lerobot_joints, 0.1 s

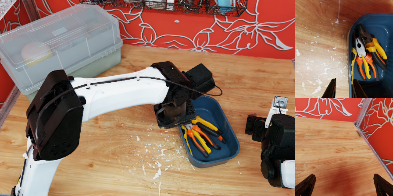R joints 5 83 16 44 22 -4, 356 -341 99, 88 -31 -37, -25 -95 21, 95. L joints -52 118 101 -59 -8 -70, 297 -38 112, 26 -9 -96, 30 -94 17, 28. Camera -109 1 724, 62 7 -78, 13 -99 1
{"right_j1.pos": 4.7, "right_j2.pos": 83.1, "right_j3.pos": 16.4, "right_j4.pos": 43.5, "right_j5.pos": 21.6, "right_j6.pos": -4.3, "right_grip.pos": 99, "left_j1.pos": -52.1, "left_j2.pos": 117.9, "left_j3.pos": 100.9, "left_j4.pos": -58.8, "left_j5.pos": -8.0, "left_j6.pos": -70.1, "left_grip.pos": 30}

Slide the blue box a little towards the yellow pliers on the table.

{"right_j1.pos": 4.7, "right_j2.pos": 83.1, "right_j3.pos": 16.4, "right_j4.pos": 43.5, "right_j5.pos": 21.6, "right_j6.pos": -4.3, "right_grip.pos": 99, "left_j1.pos": -53.1, "left_j2.pos": 120.5, "left_j3.pos": 104.9, "left_j4.pos": -60.7, "left_j5.pos": -9.9, "left_j6.pos": -71.7, "left_grip.pos": 30}
